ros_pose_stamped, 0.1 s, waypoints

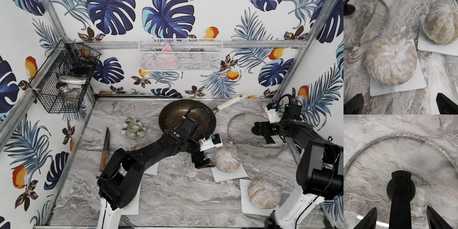R 450 -431 101, 63 4 -77, 6 -100 0, 63. L 304 -122 120, -5 -77 -64, -100 5 3, 92. Camera -99 67 864, 66 -4 -75, -7 -100 -1
right_pose: {position: {x: 0.4497, y: -0.4305, z: 0.1007}, orientation: {x: -0.942, y: -0.028, z: -0.335, w: 0.010}}
right_gripper: {position: 0.0628}
left_pose: {position: {x: 0.3039, y: -0.1224, z: 0.1204}, orientation: {x: 0.629, y: -0.650, z: 0.285, w: 0.317}}
left_gripper: {position: 0.0924}

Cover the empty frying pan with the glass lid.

right_pose: {position: {x: 0.4644, y: -0.4263, z: 0.0704}, orientation: {x: -0.941, y: -0.030, z: -0.336, w: 0.012}}
right_gripper: {position: 0.0624}
left_pose: {position: {x: 0.3039, y: -0.1224, z: 0.1204}, orientation: {x: 0.631, y: -0.649, z: 0.285, w: 0.316}}
left_gripper: {position: 0.0930}
